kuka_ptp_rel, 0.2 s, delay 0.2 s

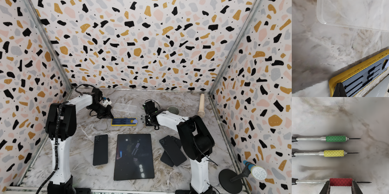R joints 31 116 76 -25 14 23, 416 -103 33, 48 0 -88, 7 -100 4, 29. L joints -5 132 99 -51 33 -10, 447 172 25, 5 -56 -83, 4 -83 56, 0. Camera -99 -40 831, 68 -1 -74, 1 -100 3

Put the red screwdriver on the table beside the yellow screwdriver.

R: PTP_REL {A1 0.24, A2 0.48, A3 -0.12, A4 0.51, A5 0.06, A6 0.22}
R: GRIP(21.9)
L: PTP_REL {A1 -0.03, A2 -0.05, A3 -0.08, A4 0.05, A5 0.00, A6 -0.04}
